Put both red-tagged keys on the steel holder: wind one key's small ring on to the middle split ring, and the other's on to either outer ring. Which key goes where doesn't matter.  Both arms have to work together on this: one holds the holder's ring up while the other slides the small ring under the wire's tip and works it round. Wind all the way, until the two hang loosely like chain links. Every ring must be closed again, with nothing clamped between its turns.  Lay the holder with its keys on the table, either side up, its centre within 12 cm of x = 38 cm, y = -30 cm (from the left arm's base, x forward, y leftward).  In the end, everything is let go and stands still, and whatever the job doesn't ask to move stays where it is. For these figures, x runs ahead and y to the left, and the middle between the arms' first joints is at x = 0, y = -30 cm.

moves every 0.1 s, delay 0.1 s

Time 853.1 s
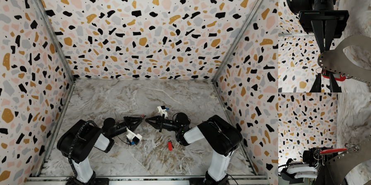C550 R511686356403501523501600497002 L507685356590503544499600497015

L506498506500499500500
L504498506
L503498506
L503499506
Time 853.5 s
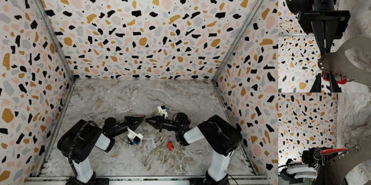C550 R511686356403501523501600497002 L508684356590503544499600497015

L502499506
L502499506
L502500505
L501502503
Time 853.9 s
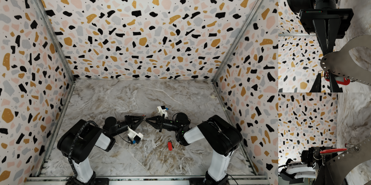C550 R511685356403501523501600497002 L509683357589502545499600498015

L501504501
L501503500
L501503500
L500503500
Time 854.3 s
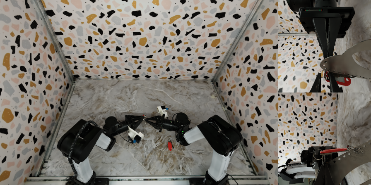C550 R511685356403501523501600497002 L509684357589502545499600497015

L500502500
hold
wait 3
L500500500501500500495
L500501500501500500495
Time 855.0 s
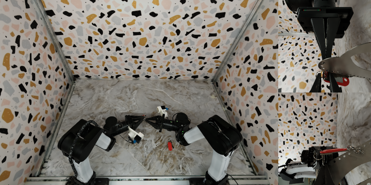C550 R511685356403501523501600497002 L509684357589503545499600497012

L500501500501500500493
L500499500501500500495
L500499500501500500495
hold
